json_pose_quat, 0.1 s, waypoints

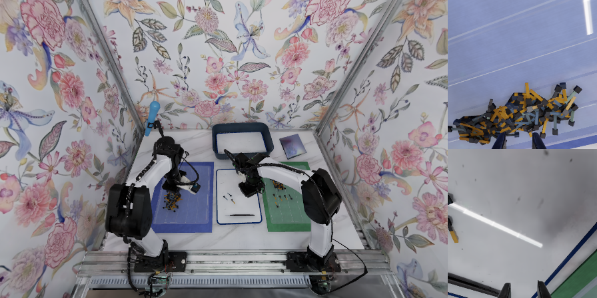R 269 -67 62, -1 -2 -100, 48 -88 1, 20. L 278 266 91, 0 0 -100, -94 33 0, 21. Camera -138 65 873, 64 -1 -76, 0 -100 1
{"right": {"position": [0.269, -0.067, 0.062], "rotation": [0.007, 0.969, 0.248, -0.008], "gripper": 0.020}, "left": {"position": [0.278, 0.266, 0.091], "rotation": [0.001, 0.579, -0.815, 0.002], "gripper": 0.021}}

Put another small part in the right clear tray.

{"right": {"position": [0.269, -0.014, 0.063], "rotation": [0.007, 0.970, 0.243, -0.009], "gripper": 0.021}, "left": {"position": [0.277, 0.266, 0.091], "rotation": [0.000, 0.576, -0.817, 0.003]}}
